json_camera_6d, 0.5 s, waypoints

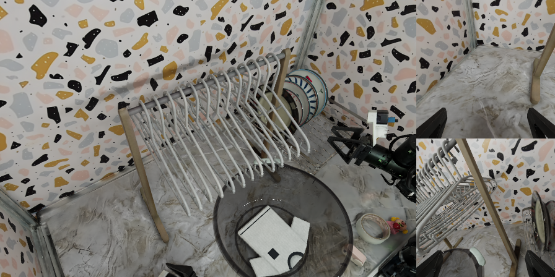R 357 -10 784, -83 -48 29, 47 -30 83, 93. L -124 357 683, -81 -30 50, 57 -60 57, 93. Camera 870, 1 -64 -77
{"right": {"position": [0.357, -0.010, 0.784], "rotation": [0.308, -0.825, -0.474, 0.466, -0.304, 0.831], "gripper": 0.093}, "left": {"position": [-0.124, 0.357, 0.683], "rotation": [-0.133, -0.745, -0.653, 0.569, -0.597, 0.566], "gripper": 0.093}}

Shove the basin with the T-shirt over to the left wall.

{"right": {"position": [0.370, -0.002, 0.788], "rotation": [0.028, -0.815, -0.579, 0.489, -0.494, 0.719], "gripper": 0.093}, "left": {"position": [-0.133, 0.307, 0.636], "rotation": [-0.102, -0.727, -0.679, 0.659, -0.560, 0.501], "gripper": 0.093}}
